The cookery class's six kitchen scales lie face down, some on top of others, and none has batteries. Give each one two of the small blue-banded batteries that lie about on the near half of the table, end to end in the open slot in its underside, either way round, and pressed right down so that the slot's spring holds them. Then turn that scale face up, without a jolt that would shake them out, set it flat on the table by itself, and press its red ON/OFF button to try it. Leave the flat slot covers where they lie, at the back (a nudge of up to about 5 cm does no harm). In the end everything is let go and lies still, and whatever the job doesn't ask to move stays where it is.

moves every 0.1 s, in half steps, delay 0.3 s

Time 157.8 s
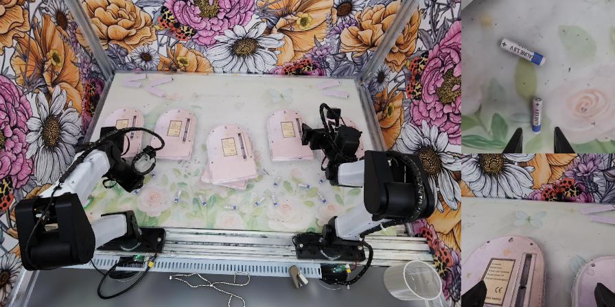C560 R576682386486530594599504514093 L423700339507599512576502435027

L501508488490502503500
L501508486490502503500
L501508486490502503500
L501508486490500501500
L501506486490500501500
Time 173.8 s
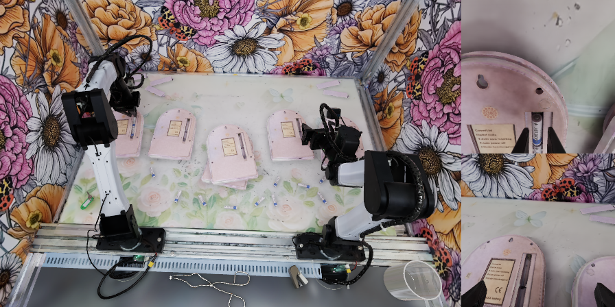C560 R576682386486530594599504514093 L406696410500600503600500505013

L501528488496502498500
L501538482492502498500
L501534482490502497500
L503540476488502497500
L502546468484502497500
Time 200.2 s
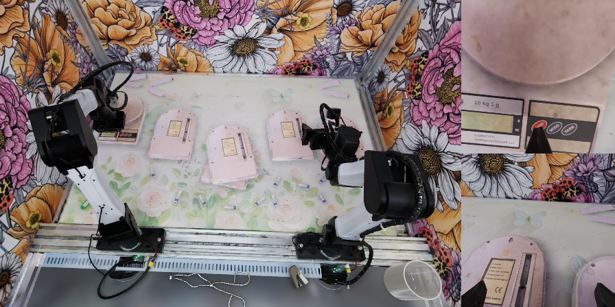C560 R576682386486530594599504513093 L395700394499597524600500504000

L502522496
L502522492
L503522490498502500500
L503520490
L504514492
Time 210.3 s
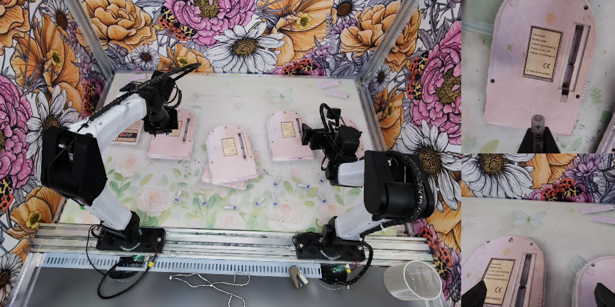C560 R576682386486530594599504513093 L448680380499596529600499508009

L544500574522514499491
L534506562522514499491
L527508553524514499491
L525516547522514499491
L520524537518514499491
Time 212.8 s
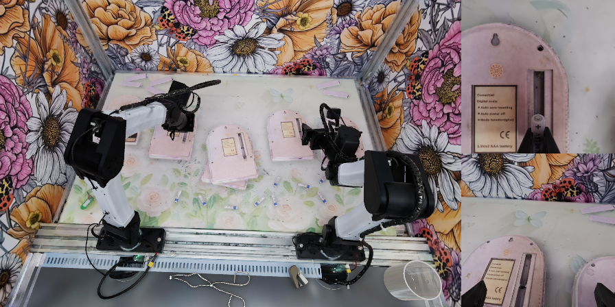C560 R576682386486530594599504513093 L458695395504590544599500490009

L500492504
L502494504
L502494502
hold
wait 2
L500512496
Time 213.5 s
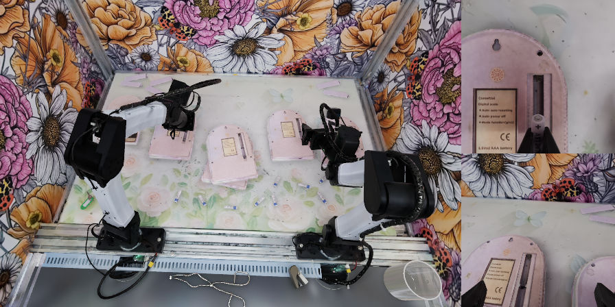C560 R576682386486530594599504513093 L458694395504589545599501490009

L500522492500502498491
L500522492
L497530486
L497530484
L497528486
L499526484
L499522484
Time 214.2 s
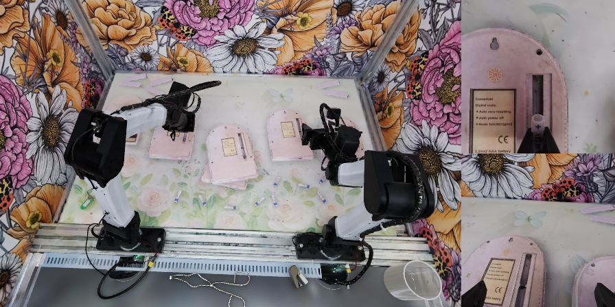C560 R576682386486530594599504513093 L458695395504589546599500490009

L499520480
L499518476
L499510478
L499506478
L497502482
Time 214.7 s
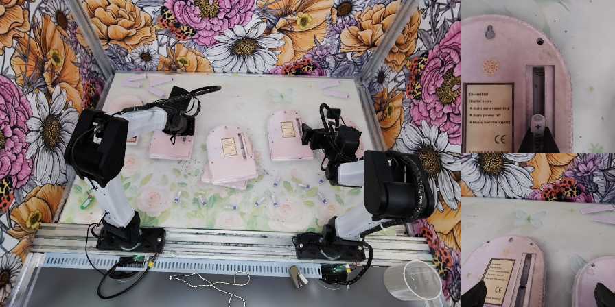C560 R576682386486530594599504513093 L458699393504589545599501489009

L497502484
L497502488
L497504488
L497504488
L497504488
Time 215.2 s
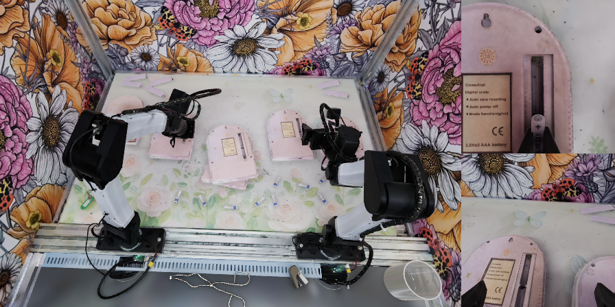C560 R576682386486530594599504513093 L458699391505589545599501489009

L500502492
L500502496
hold
hold
L500500498498500500514
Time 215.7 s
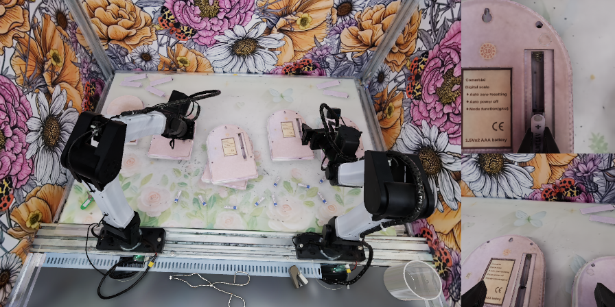C560 R576682386486530594599504513093 L458699390505589545599500489009

L500500498498500500507
L500480498500500500505
L498464498
L498442498
L500426504
L501436486492504502500
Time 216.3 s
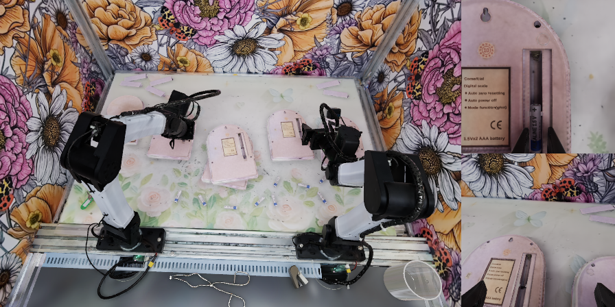C560 R576682386486530594599504513093 L458699390505589545599500489016

L498456462482508505500
L494482428476510507505
L495494406474510505505
L496498396476512505500
L495506420480508505500
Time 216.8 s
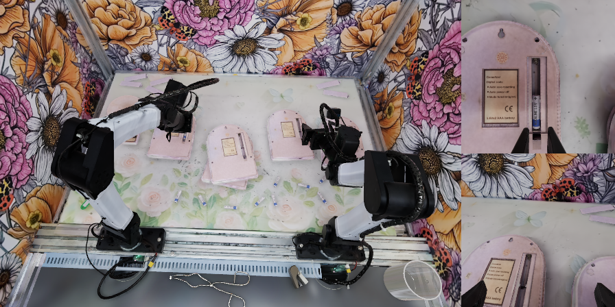C560 R576682386486530594599504513093 L458687388505590544599500488017

L494512420480508505500
L493516416480506505500
L492516398478508505500
L496508424482504503500
L494510426482504503507
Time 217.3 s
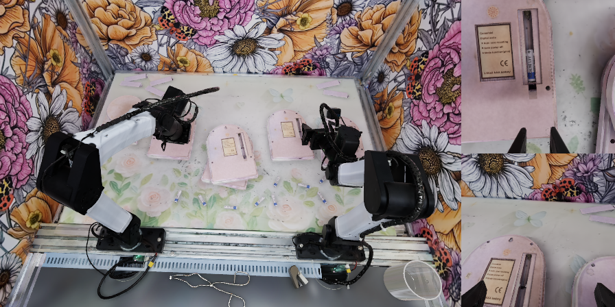C560 R576682386486530594599504513093 L458686373505593536598501482021

L494516420480504503507
L492520400476506505500
L494514422480504503500
L492516424480504503500
L489522418480504505500
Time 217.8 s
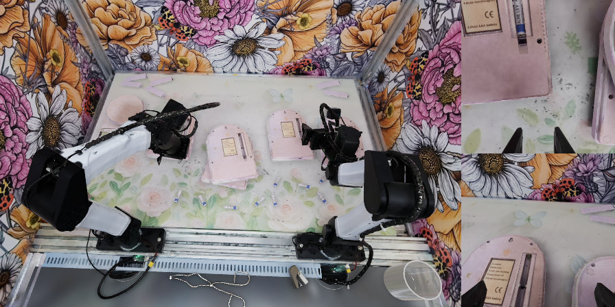C560 R576682386486530594599504513093 L457687359506596528598501478027

L490526402478506505500
L492520424482504505500
L490528434482502505500
L491536440480500505500
L493540438480502505500
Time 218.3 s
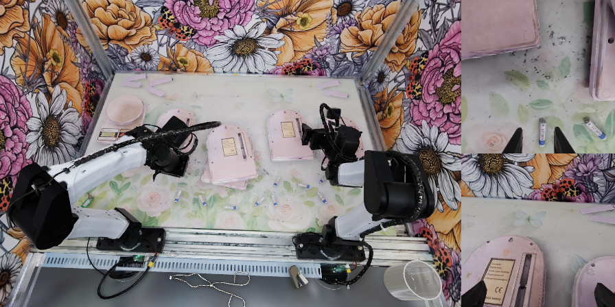C560 R576682386486530594599504513093 L457689344506598521596500473027

L495532446484502503500
L496526456488502503500
L496524472490500503500
L499524484492498502500
L500524492494498502500
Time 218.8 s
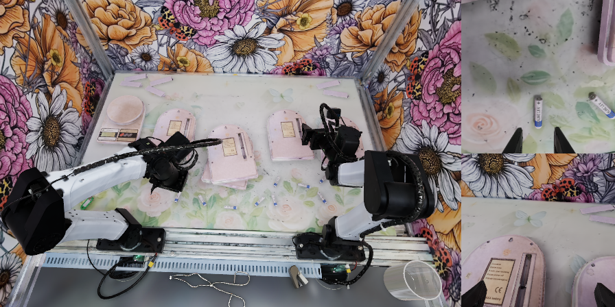C560 R576682386486530594599504513093 L456695333504599513596500470027

L500526492
L500528492494500502500
L498528492494500502500
L500524494494500502500
L500516494494500502500
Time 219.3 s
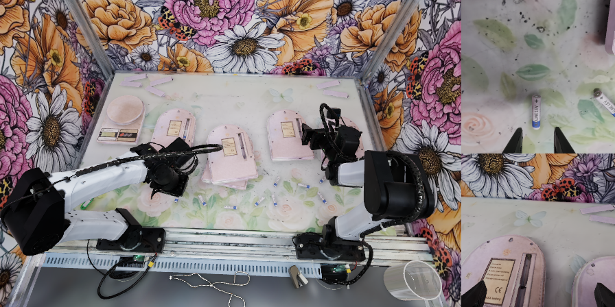C560 R576682386486530594599504513093 L456698332504599512596499471027

L500512494494500502500
L498510492494500502500
L496510492494500504500
L495510490492500504500
L495508490492500504500
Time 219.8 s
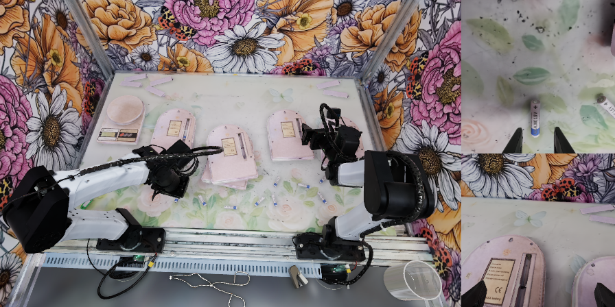C560 R576682386486530594599504513093 L456701332505599512596499471027

L496506492494500502500
L498504494
L498502494
L496502496
L496502496
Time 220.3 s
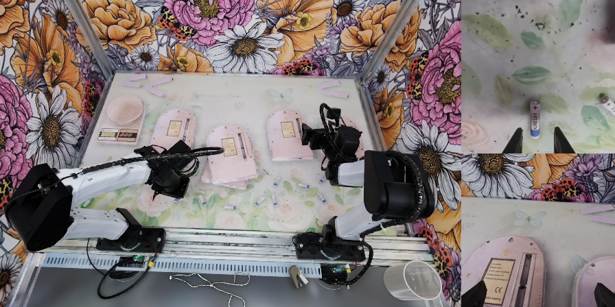C560 R576682386486530594599504513093 L456702331504599510596499471027

L496502496
L496502498
hold
hold
hold
L500516502500502500500
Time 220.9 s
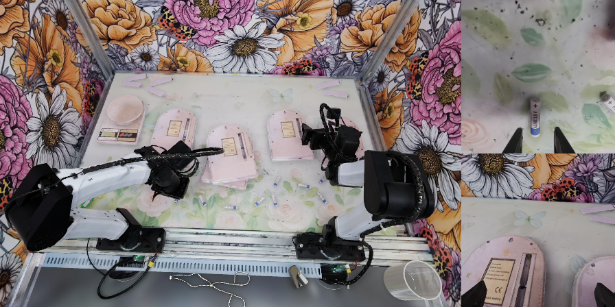C560 R576682386486530594599504513093 L456702331504599509596499471027

L498532504500504500500
L500538506
L507532512504504498500
L513520517508502494500
L515514519508502494500
L511508513506502496500
L504506508
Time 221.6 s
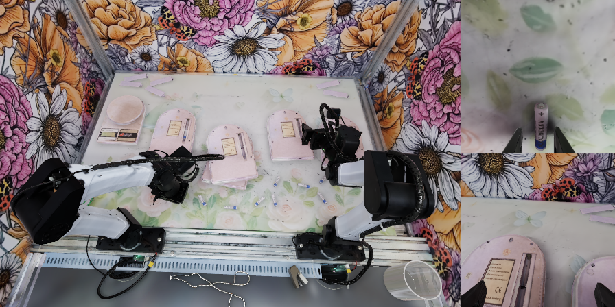C560 R576682386486530594599504513093 L454708329501600506595501470027

L504506506
L504506506
L504506506
L504508508
L504508508
L504508508
L504508506502502498473
L504508506502502498473
L500506506502502500490
L500504506502502500492
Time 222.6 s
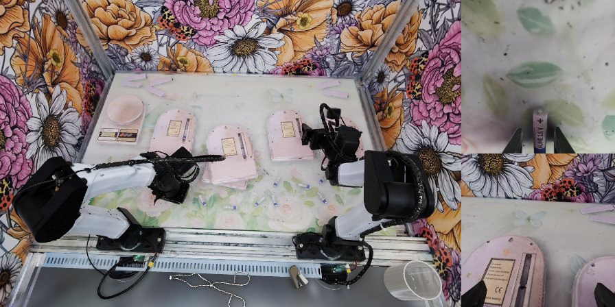C560 R576682386486530594599504513093 L455709329502600507595500470019

L503484510504502500492
L507464514506502498492
L507442514
L509424516506500496491
L505426520512498495492
L499436518514496499492
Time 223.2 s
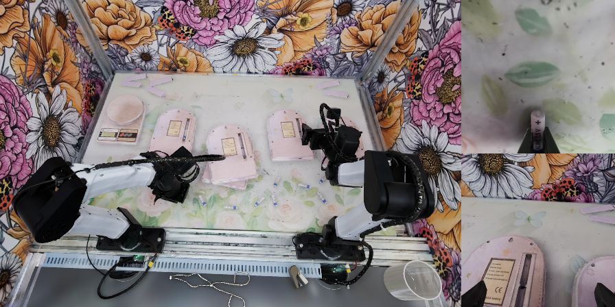C560 R576682386486530594599504513093 L455708329502600506595500469009

L497438548516492499491
L501430584518490499491
L504436608520490499491
L504450608520494501491
L504464600518498501491
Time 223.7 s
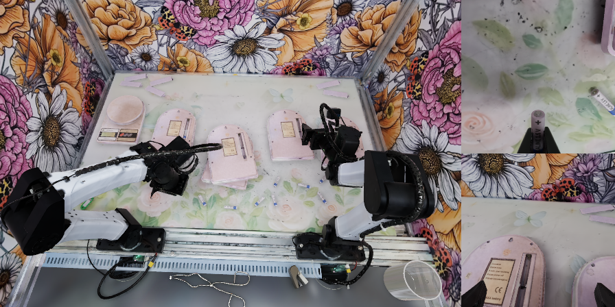C560 R576682386486530594599504513093 L456696333505599512596498472009

L504472578516500501491
L507470586518500499491
L509470596520500497491
L510468612522498497491
L509472596522500497491
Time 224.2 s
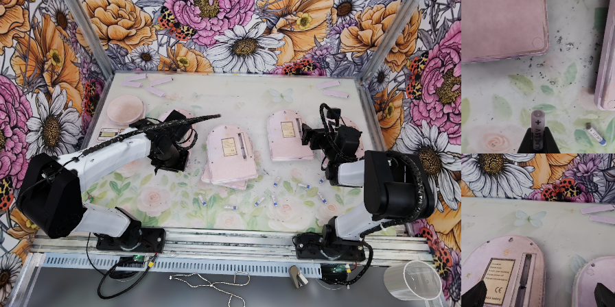C560 R576682386486530594599504513093 L456689349504598517597500478009

L511474596522500497491
L510474600522498497491
L509474616524496497491
L508474598522498497491
L508476598522498499491
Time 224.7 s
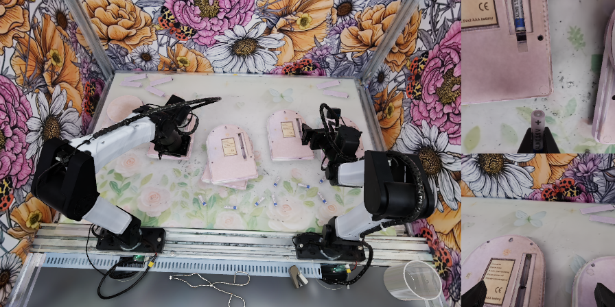C560 R576682386486530594599504513093 L457688363505597522598500480009

L508476602522498499491
L509478616524496499491
L506480598522496499491
L504482598522496499491
L506482604522496499491
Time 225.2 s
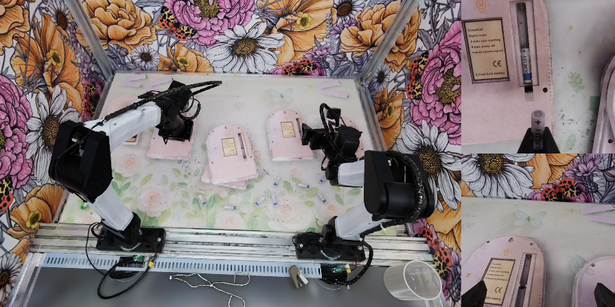C560 R576682386486530594599504513093 L459687378505596528598500482009

L505484616524496497491
L504484600524496499491
L501494586522496499491
L504498578522496499491
L502502576522496499491
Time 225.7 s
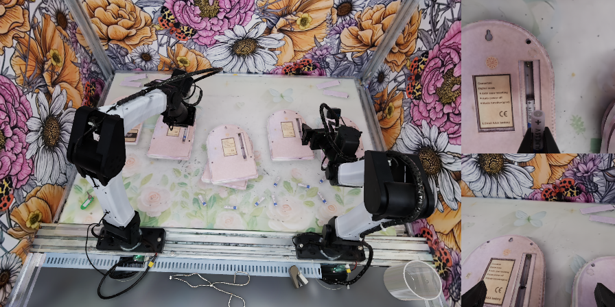C560 R576682386486530594599504513093 L460688394505594533599500486009

L500500572522496499491
L500494568522496499491
L501484560522498499491
L501484546520498499491
L498486536518498499491
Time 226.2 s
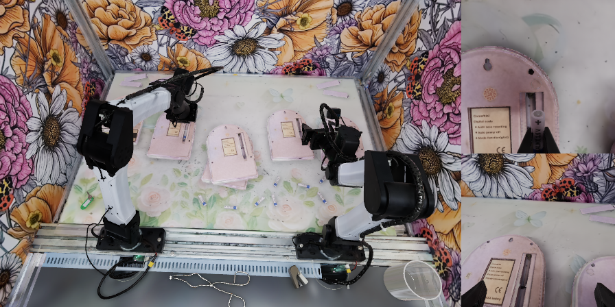C560 R576682386486530594599504513093 L461693401505593537599500487009

L498494528514498499491
L495500520512498501491
L493504516510498501491
L495502516512498501491
L495496520512498501491
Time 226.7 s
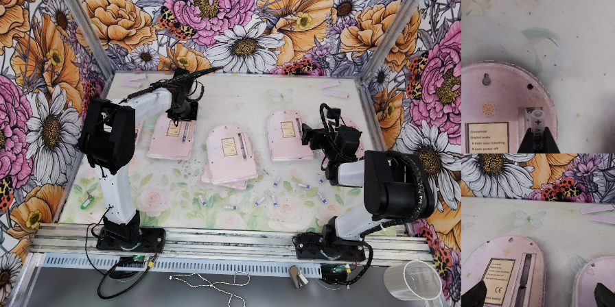C560 R576682386486530594599504513093 L461693404506591540599499488009

L497490522512498501491
L497484526514498499491
L497484524512498499491
L499484524512498499491
L497484522512498501491
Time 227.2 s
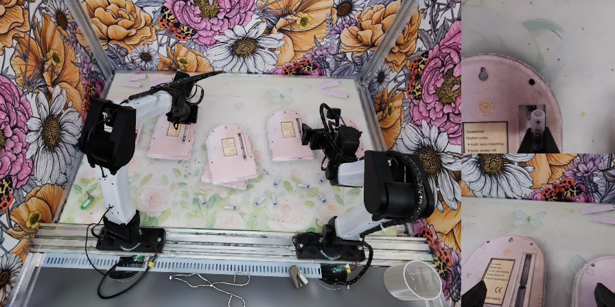C560 R576682386486530594599504513093 L461696403506591540599499488009

L497486520510498501491
L497488516508498500491
L499492510
L498492506
L500494504
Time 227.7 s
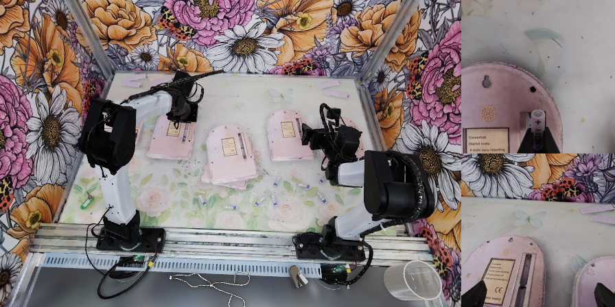C560 R576682386486530594599504513093 L461695405505590543599500488009

L500496500
hold
L500496500
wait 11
L498502492
L491506486
L491514484
L491522486
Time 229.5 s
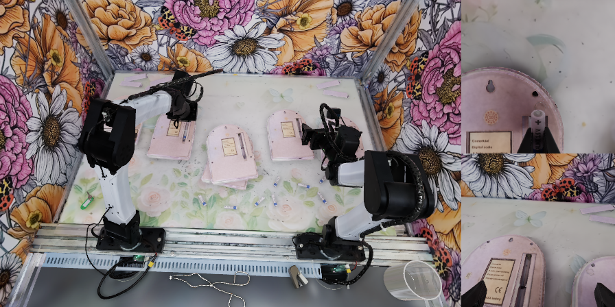C560 R576682386486530594599504513093 L460694406505589545599500489009

L497528488
L499530488
L502522492
L502516492
L504514492
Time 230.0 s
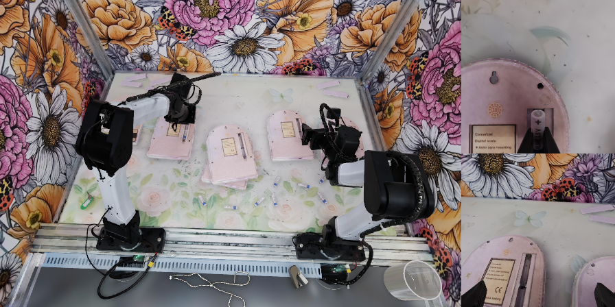C560 R576682386486530594599504513093 L458697404505589544599500489009

L501514486
L501512484
L503508486
L505506486
L505508486
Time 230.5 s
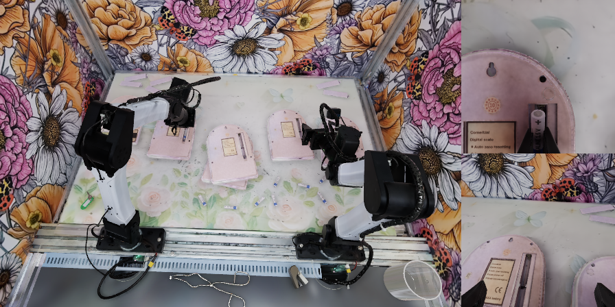C560 R576682386486530594599504513093 L458699402505589545599500489009

L505508486
L503508490
L504508494
L504508494
L504510494
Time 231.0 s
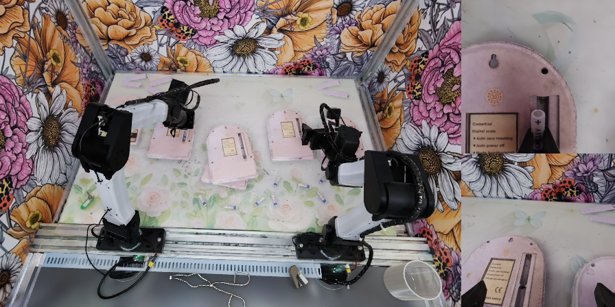C560 R576682386486530594599504513093 L457698401505589545599500489009

L504510494
L504508494
L502506496
L502506496
L502506496
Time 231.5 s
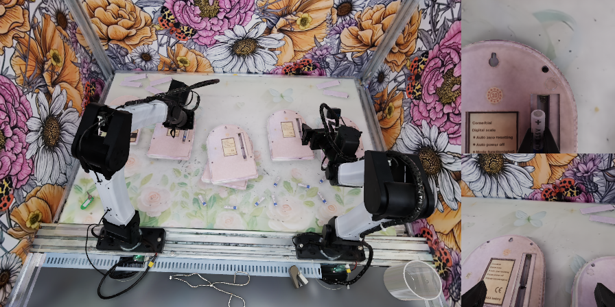C560 R576682386486530594599504513093 L457699400505589545599500489009

L502506496
L502506496
L502506496
L502506496
L502506496
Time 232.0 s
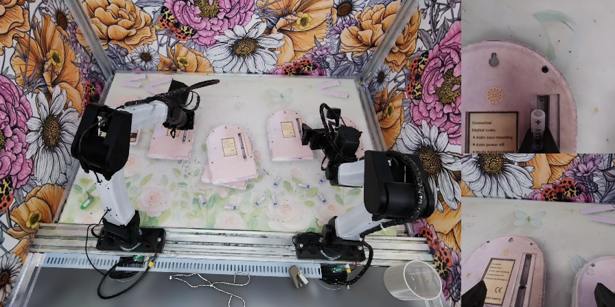C560 R576682386486530594599504513093 L457699400505589546599500489009

L502506496
L502506496
L500506496
L500506496
L500504498
L500504498
L500504498
L500504498
L500504498
L500504498
L500504498
L500494498
L498484498
L500472508498502502491
L505460520
L510454535
L511458547
L510468543
L506476536
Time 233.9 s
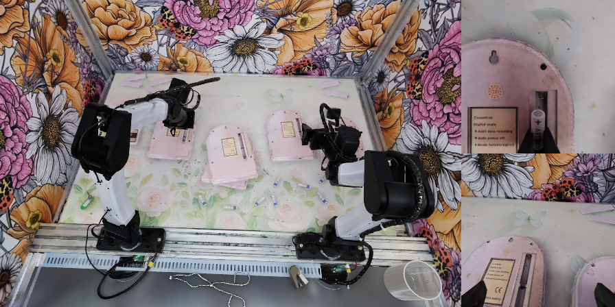C560 R576682386486530594599504513093 L458696400505590543599500489009

L504478530
L501484522
L499492514
L497500510506502500491
L496504508506502500491
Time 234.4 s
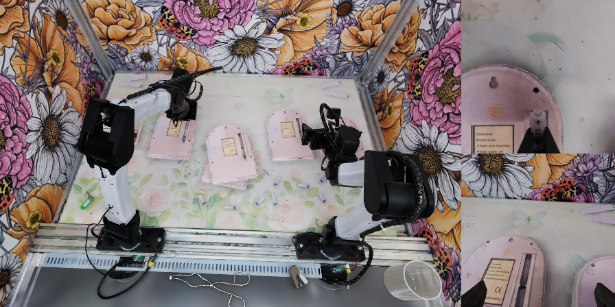C560 R576682386486530594599504513093 L460693406505590543599500489009

L496508506506502500491
L499498512508502500491
L501490518510502497491
L501486520510502497491
L501486520510502497491
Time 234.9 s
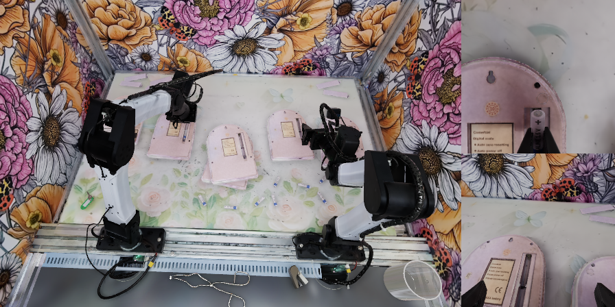C560 R576682386486530594599504513093 L459695404504591541599500489009

L501486518510502499491
L499488518510502499491
L499488514508500500491
L499490510
L500492506
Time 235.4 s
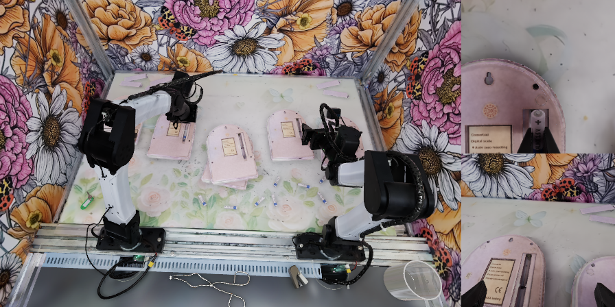C560 R576682386486530594599504513093 L460695405505591542599500488009

L498492504
L498494504
L498494502
L498494502
L498494502
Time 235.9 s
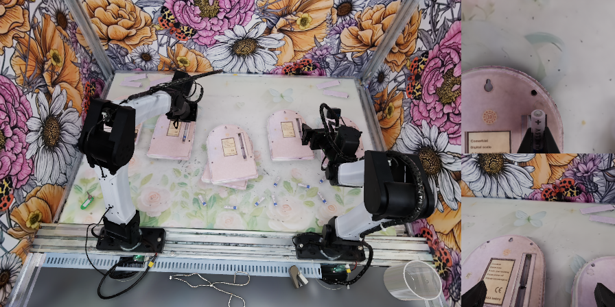C560 R576682386486530594599504513093 L460695406506590544599500488009

L498494502
L500494502
L500494502
L500496502
L500496502
L500496500
L500496500
L500496500
L500496500
L500496500
L500496500
L502496500
L500500494
L497504488504500500491
L495512486
L495522484
L495530488
